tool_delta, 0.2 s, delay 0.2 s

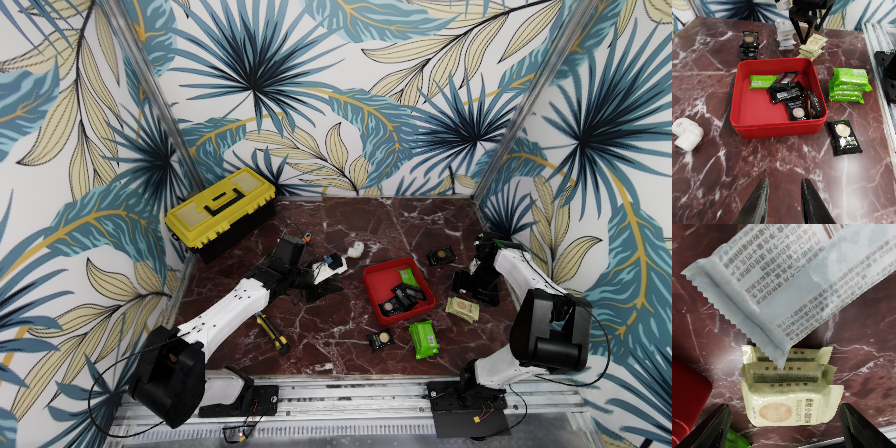R 421 821 365, 0 100 -6, 93 -2 -37, 77. L 19 722 361, 83 55 14, 18 -2 -98, 22. Camera 895, 2 78 62, 100 -2 0

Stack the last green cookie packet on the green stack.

R503431472495513472501 L500500500500500500501
